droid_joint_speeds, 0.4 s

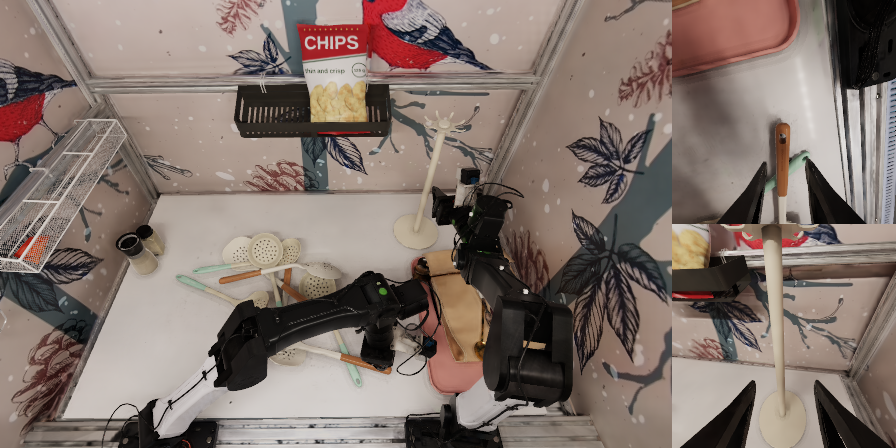R joints -8 91 55 30 -17 -1, 494 -330 267, 98 14 -10, 14 -99 -2, 59. L joints -68 139 129 -77 12 36, 150 -158 78, -17 -14 -98, -96 25 14, 36. Camera -113 -56 874, 64 0 -77, -1 -100 0

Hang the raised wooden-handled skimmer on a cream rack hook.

[0.00, 0.00, 0.00, 0.00, 0.00, 0.00, 0.37, 0.02, 0.00, -0.25, 0.21, 0.07, 0.03, 0.61]
